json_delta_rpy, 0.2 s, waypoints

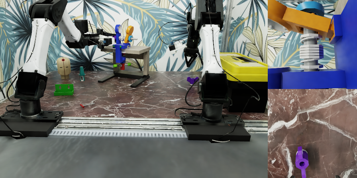R 474 -316 115, 13 9 -99, 99 -12 12, 43. L 520 78 240, 50 -87 2, 3 -1 -100, 26. Camera -658 -73 354, 95 4 -32, 4 -100 0

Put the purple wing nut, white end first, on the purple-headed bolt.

{"right": {"position": {"x": -12.2, "y": -14.8, "z": -25.1}, "rotation": {"roll": -3.5, "pitch": 6.0, "yaw": 2.8}, "grip": 0.44}, "left": {"position": {"x": -2.6, "y": -6.0, "z": 0.0}, "rotation": {"roll": 0.4, "pitch": 1.5, "yaw": -1.0}, "grip": 0.16}}
